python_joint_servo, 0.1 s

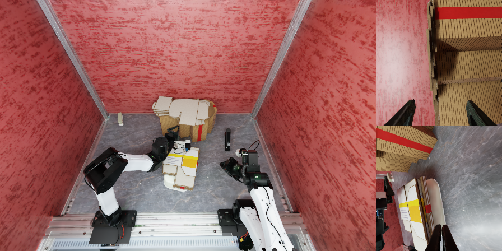R joints -1 39 35 -45 -27 44, 208 -230 152, 58 45 -68, -32 -65 -70, 0. L joints -42 103 48 51 -18 89, 404 5 182, 91 -41 -8, -6 6 -100, 61. Camera -156 -41 891, 65 -2 -76, -2 -100 1
right.servo_j([-0.010, 0.673, 0.606, -0.791, -0.472, 0.765])
right.gripper.move(0.000)
left.servo_j([-0.731, 1.806, 0.834, 0.897, -0.316, 1.559])
left.gripper.move(0.061)

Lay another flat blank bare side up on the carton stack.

right.servo_j([-0.008, 0.669, 0.610, -0.792, -0.471, 0.764])
left.servo_j([-0.697, 1.902, 0.964, 0.919, -0.317, 1.560])
left.gripper.move(0.057)
